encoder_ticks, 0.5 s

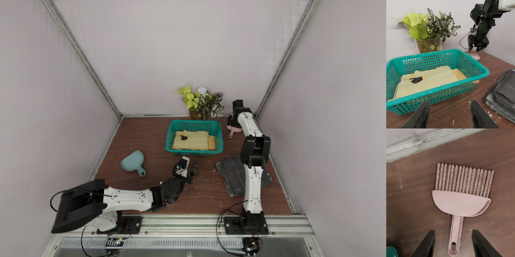R joints -2 140 130 -54 7 15, 581 -344 86, 44 -12 -89, -32 -95 -2, 45. L joints -72 92 36 48 -46 -5, 248 -38 178, 91 -41 -10, -41 -91 -1, 49. Camera -54 -64 798, 65 1 -76, 0 -100 -1
2021,3638,3529,1432,2125,2223,45,1232,3096,2456,2598,1523,1989,49

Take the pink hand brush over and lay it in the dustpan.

2017,3752,3591,1381,2141,2310,46,1232,3096,2456,2598,1523,1989,49
